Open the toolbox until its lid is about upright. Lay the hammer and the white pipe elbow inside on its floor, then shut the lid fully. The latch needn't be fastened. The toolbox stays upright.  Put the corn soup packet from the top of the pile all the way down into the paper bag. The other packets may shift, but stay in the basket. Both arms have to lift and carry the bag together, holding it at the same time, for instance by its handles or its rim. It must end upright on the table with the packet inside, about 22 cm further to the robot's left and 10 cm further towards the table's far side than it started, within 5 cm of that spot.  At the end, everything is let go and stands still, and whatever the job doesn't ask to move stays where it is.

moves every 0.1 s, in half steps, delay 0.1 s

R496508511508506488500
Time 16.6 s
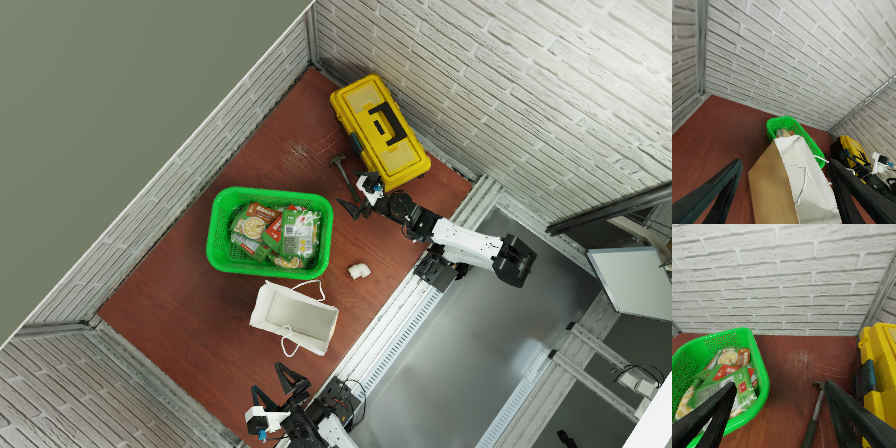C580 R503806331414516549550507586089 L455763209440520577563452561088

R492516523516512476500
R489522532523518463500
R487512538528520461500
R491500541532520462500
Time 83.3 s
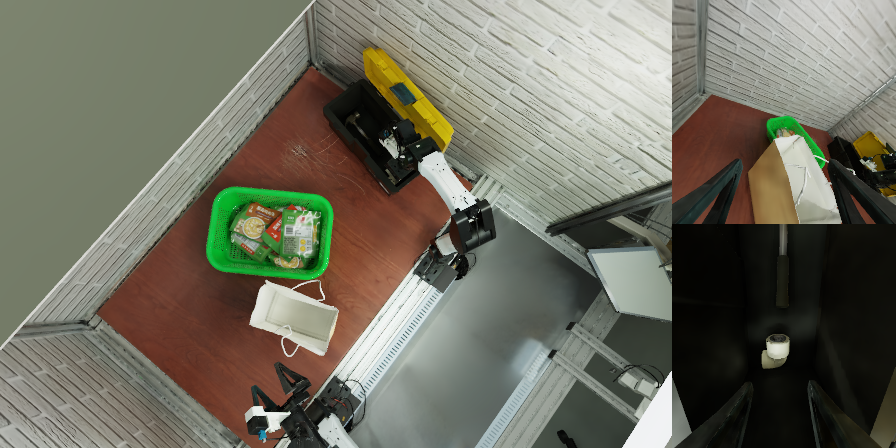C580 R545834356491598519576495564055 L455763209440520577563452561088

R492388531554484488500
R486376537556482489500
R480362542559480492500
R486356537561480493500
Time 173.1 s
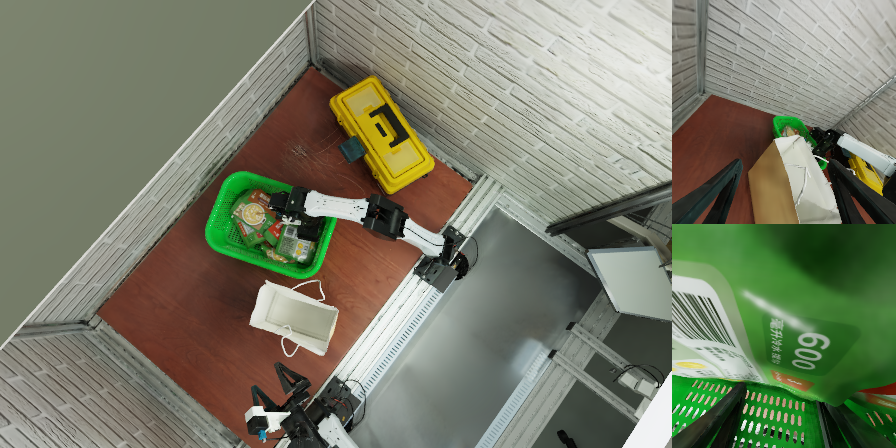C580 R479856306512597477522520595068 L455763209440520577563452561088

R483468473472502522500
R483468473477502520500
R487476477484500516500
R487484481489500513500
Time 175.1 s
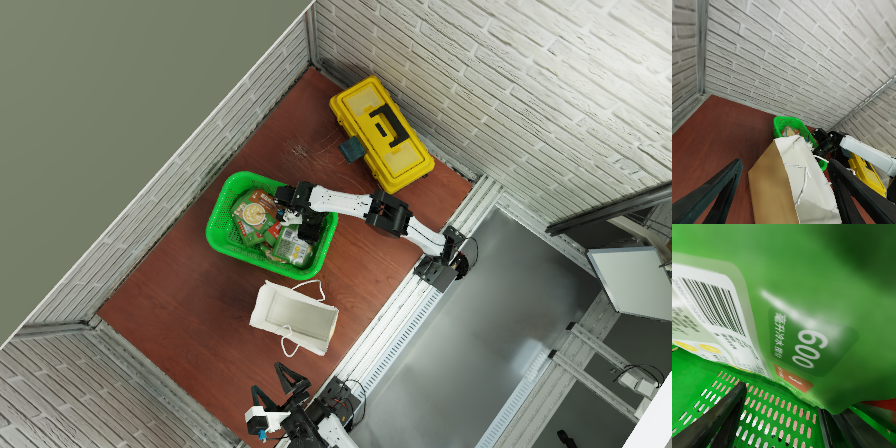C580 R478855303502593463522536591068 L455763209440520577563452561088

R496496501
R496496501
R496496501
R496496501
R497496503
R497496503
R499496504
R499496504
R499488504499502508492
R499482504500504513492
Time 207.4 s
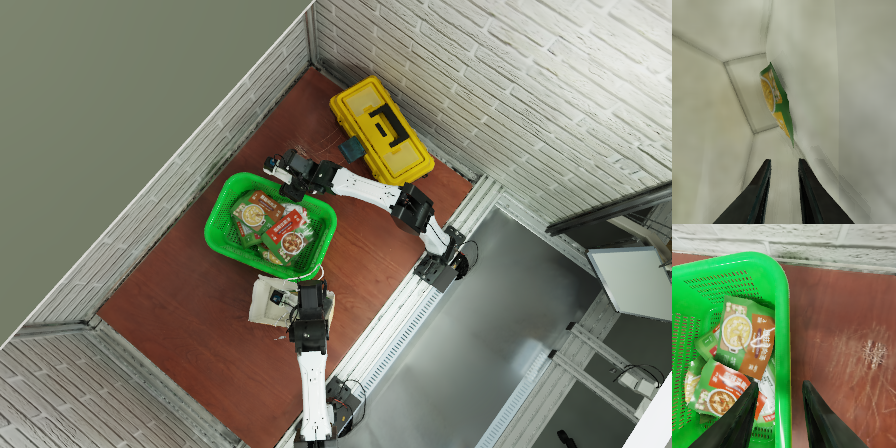C580 R455832337444583506537519591043 L480810249495597525541480589025

L480478472479478531500
L478476472482482530500
L478472472486486529500
L478470472493492527500
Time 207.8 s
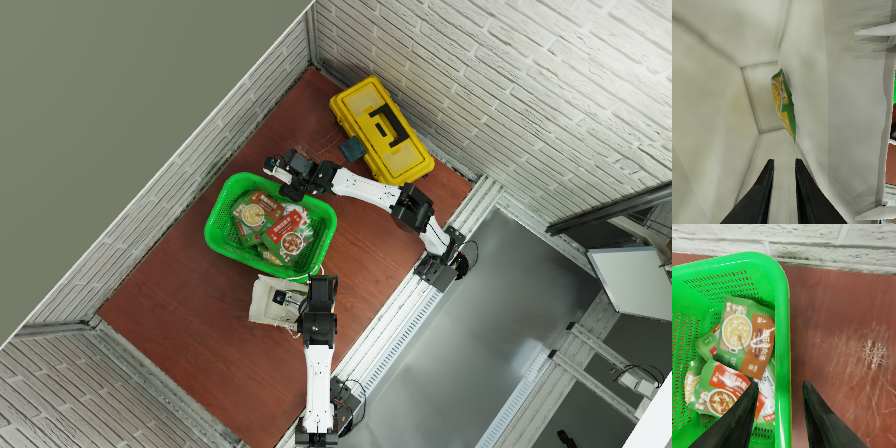C580 R455832337444583506537519591043 L480806249484597518536489593021

L479468474498496527500
L481468475502500526500
L482462477506502525500
L482464479506500521500
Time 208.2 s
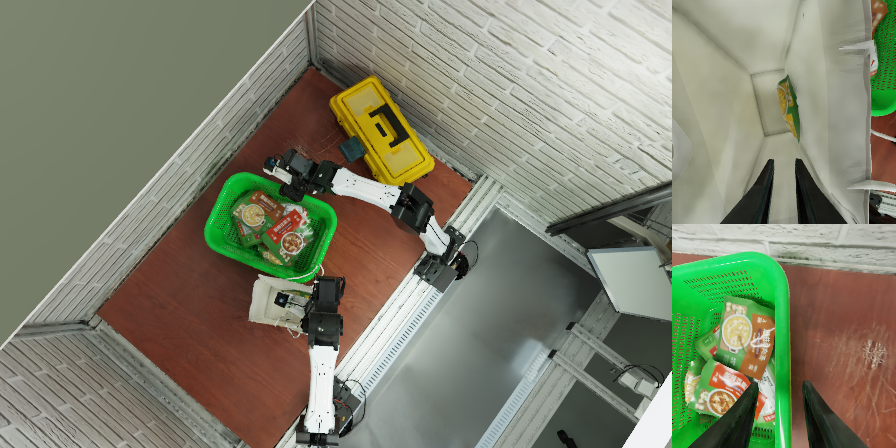C580 R455832337444583506537519591043 L480803247475595517536493593021

L482470479505500516500
L480476483504498514500
L484480484503498511500
L486482485503498511500
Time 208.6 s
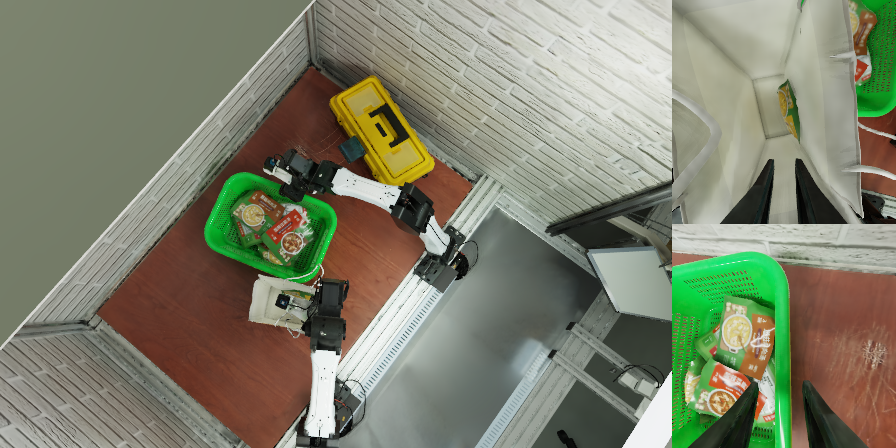C580 R455832337444583506537519591043 L479802247473594519537492593021

L486482485501498511500
L488484485501498509500
L490490491
L495494496
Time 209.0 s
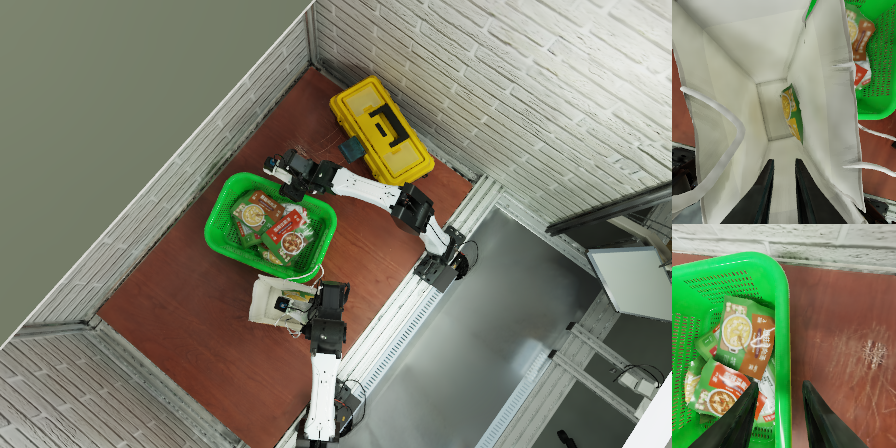C580 R455832337444583506537519591043 L478800245468593519536493593021

hold
hold
hold
hold
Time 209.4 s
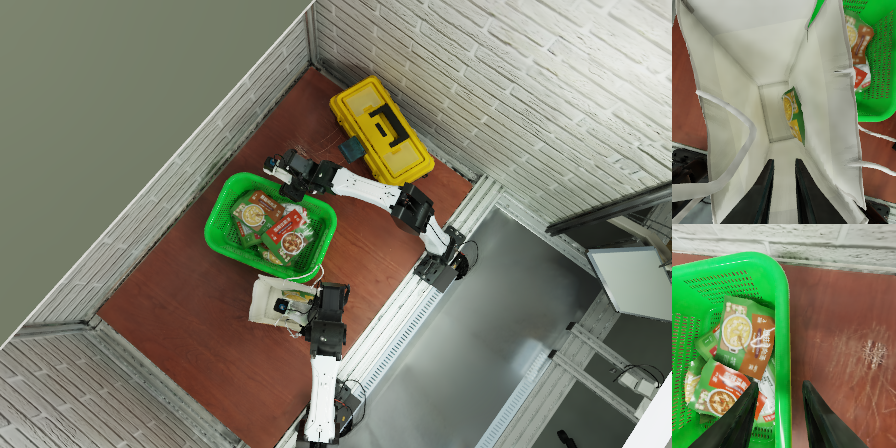C580 R455832337444583506537519591043 L477799244467593519536493593020

hold
hold
L502504501
L502504501
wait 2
R483512507 L506490500505504504500
R466524514502502501500 L511478497512508508500
R455538517 L513464494518512514500
R448556517 L509452490525512519500
R456564511 L504452487527510521500
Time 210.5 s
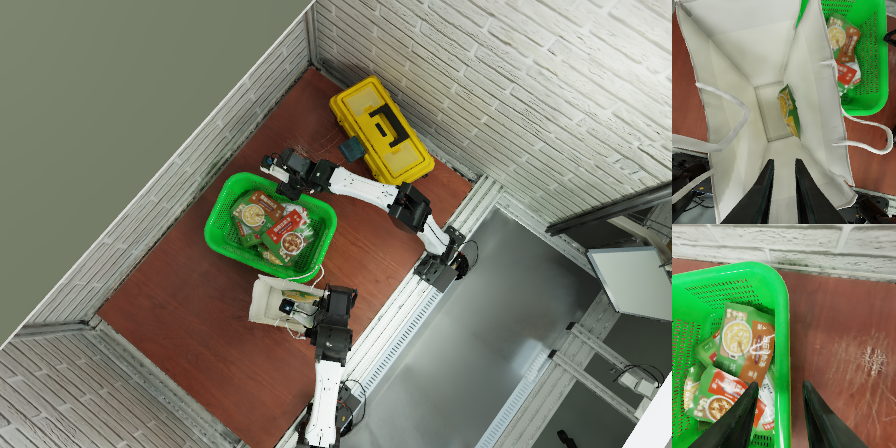C580 R451834339443582506537519591043 L481795244465590528543489590020

R463558509 L501456485526510523500
R470536507502502501460 L499462483526510523500
R473518506503502503460 L498464480526510523500
R478512503503500503477 L497466476526510523500
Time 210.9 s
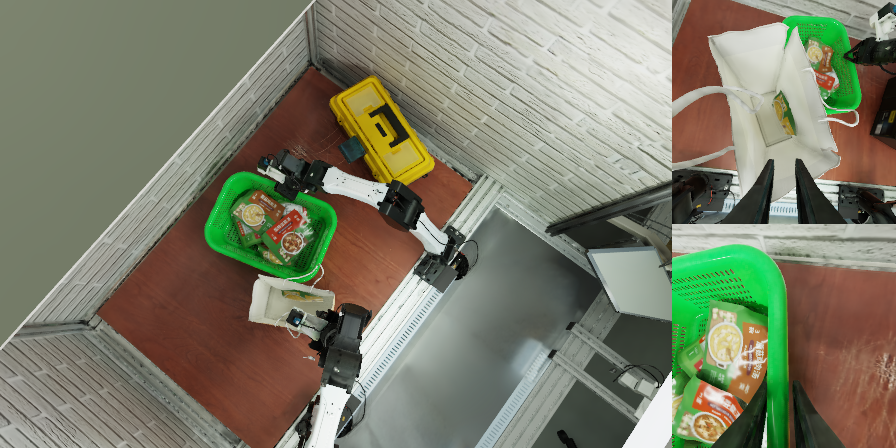C580 R449839340444583505537520591019 L483788240460582541551483584020

R479514506504502501482 L496466473526510523500
R479514506504502501482 L492470472526508523500
R481512506504502501482 L493472470526508523500
R484512505 L489474471526508523500
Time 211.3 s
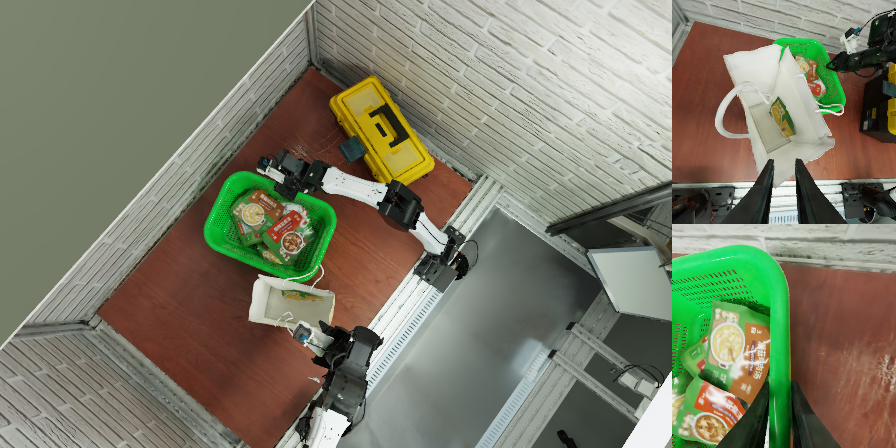C580 R449839340443582505537520591019 L484784234457573553559479578020

R488512504 L487476470527508521500
R489512503503500499490 L480476472528506524504
R491512501503496499490 L477474474530508525500
R489512496503490497490 L470474475533506528509
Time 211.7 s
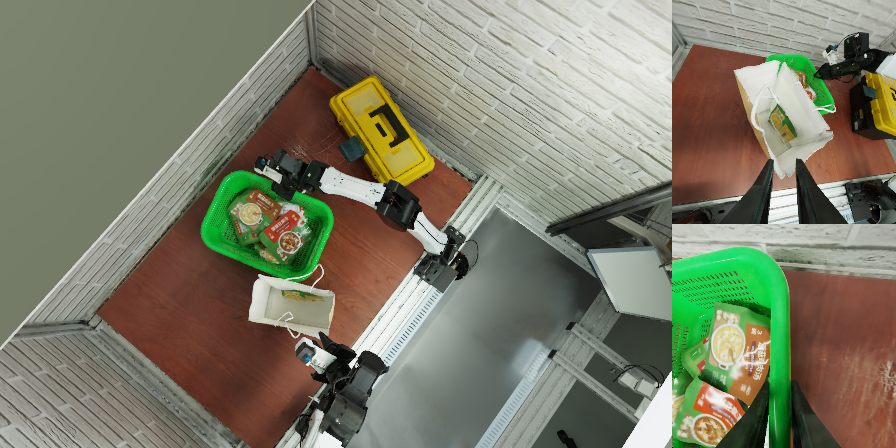C580 R446839340442581506537520591019 L483781228455562564566475570022

R488512492501484496490 L463472477534506532507
R483512488501478496490 L456474486532504532518
R485514482501474496490 L456476494530500531515
R490512480502474494490 L467478504523500526508
